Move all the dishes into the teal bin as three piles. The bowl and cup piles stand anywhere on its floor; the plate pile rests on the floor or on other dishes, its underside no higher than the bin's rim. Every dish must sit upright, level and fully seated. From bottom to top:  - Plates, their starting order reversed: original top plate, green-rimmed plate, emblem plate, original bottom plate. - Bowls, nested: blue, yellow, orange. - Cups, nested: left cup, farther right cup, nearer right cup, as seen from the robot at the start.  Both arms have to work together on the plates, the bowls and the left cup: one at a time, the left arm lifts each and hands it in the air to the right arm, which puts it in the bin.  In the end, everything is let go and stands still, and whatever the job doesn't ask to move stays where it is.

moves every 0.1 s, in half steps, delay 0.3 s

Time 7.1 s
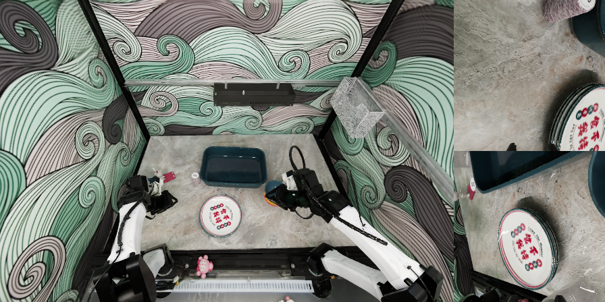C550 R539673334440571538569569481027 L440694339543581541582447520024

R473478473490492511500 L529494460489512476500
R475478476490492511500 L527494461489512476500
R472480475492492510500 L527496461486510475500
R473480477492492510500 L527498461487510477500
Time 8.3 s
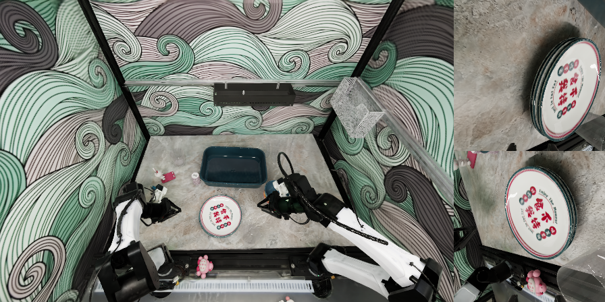C550 R530673324433570524567571478027 L446695329562574525572433520024

R488480496500496507500 L516498480491502487500
R488480496500496507500 L516498480491502487500
R488480496500496507500 L516498480491502487500
R489482498502496506500 L515498483493500490500
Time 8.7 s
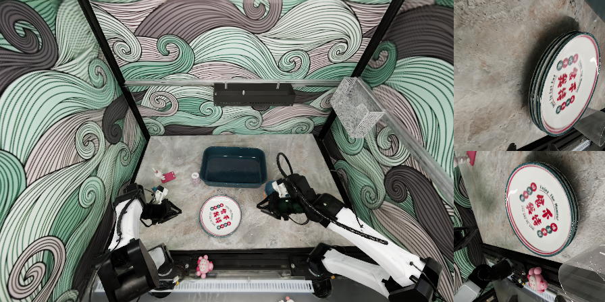C550 R530673323432570523566571477027 L446695327564573523571432520024

R492484498502496506500 L511496488496500493500
R494492499 L506496494
R497496499 L502496499
hold
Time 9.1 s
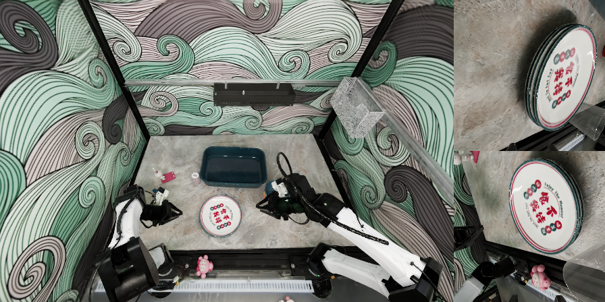C550 R529672323431569522565573478027 L448695325567571521568430521024

hold
hold
L507508500501500504500
L514516500500500507500
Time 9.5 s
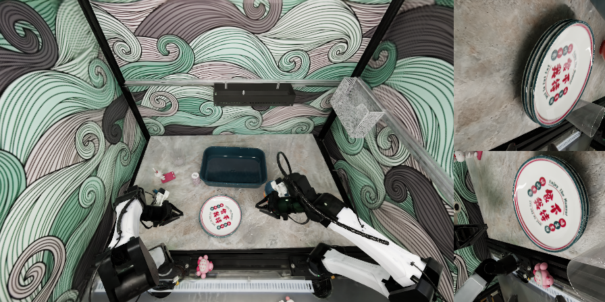C550 R528671323430568521564574479027 L449695325568570520567429522024

L533532500497500514500
L543546500493498519500
L545556504490494525500
L536556515491488527500
L520544523494484523500
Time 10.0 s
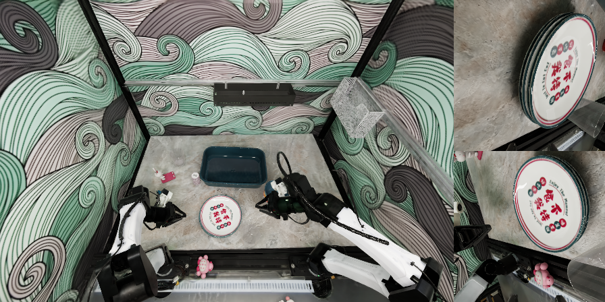C550 R528671323429568521564574479027 L453697323568571518569430520024

L511538528498480523500
L508534531501480521500
L510532527502484518500
L509526525504486517500
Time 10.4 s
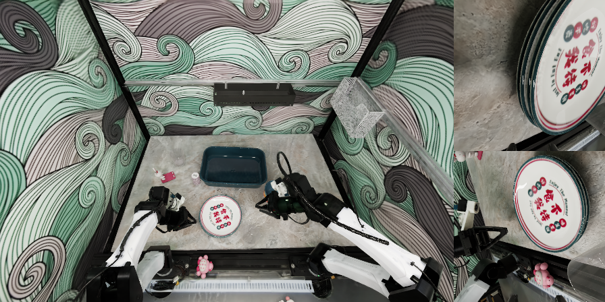C550 R528671323429568521564574479027 L462704320562578510575438521024

L501518528504486514500
L500516526505488511500
L500518526504490509500
L504520521504492509500
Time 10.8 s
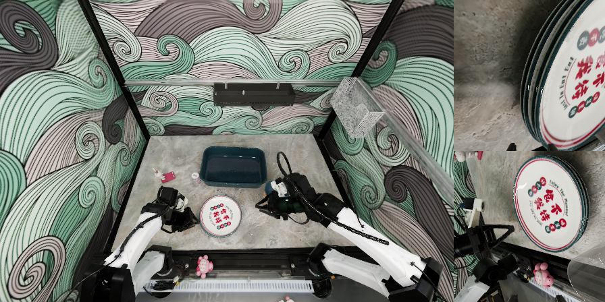C550 R528671323429568521564574479027 L464708320556582510579443524024

L506520520505494508500
L505518523507492507500
L504516524506492506500
L501512523506492506500
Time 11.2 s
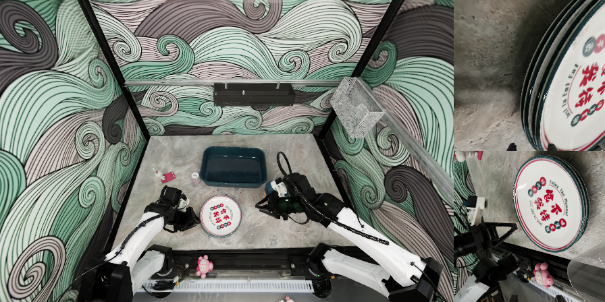C550 R528671323429568521564574479027 L466709321554583510579445526024

L498508523508494505500
L497506521508494505500
L496506519506496506500
L497506517506496506500
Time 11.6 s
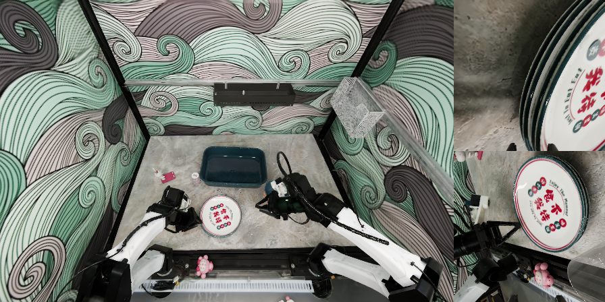C550 R528671323429568521564574479027 L467711321554584511579446527024

L497504514505496504500
L498502511505498504500
L497500507
hold
